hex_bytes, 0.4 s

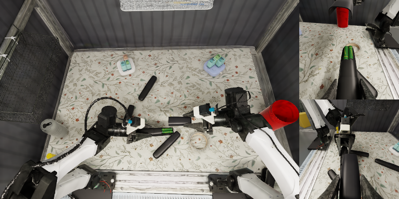R 99 639 210, -96 28 4, 3 -3 100, 32. L -51 729 195, 96 29 1, 2 -4 -100, 33. Camera 868, -6 90 43, 100 6 0

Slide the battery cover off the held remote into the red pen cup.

7F285661B54A70B9E8FFF7E87AB942AEA75E6F1FFF
